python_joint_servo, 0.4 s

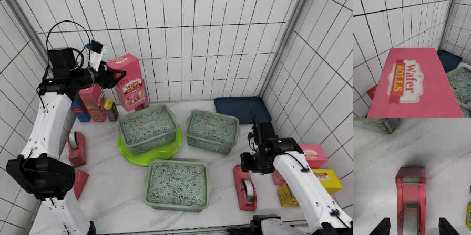R joints -1 65 55 -65 1 5, 220 -311 136, 24 -2 -97, -10 -99 0, 56. L joints 0 110 125 -35 47 15, 512 181 415, 63 -74 -25, -76 -65 1, 62. Camera -94 -15 818, 66 -2 -75, -6 -100 -2
right.servo_j([-0.012, 1.131, 0.954, -1.137, 0.021, 0.088])
right.gripper.move(0.056)
left.servo_j([-0.008, 1.928, 2.179, -0.615, 0.824, 0.268])
left.gripper.move(0.062)

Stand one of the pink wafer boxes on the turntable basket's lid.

left.servo_j([-0.041, 1.992, 2.241, -0.786, 1.089, 0.471])
left.gripper.move(0.051)
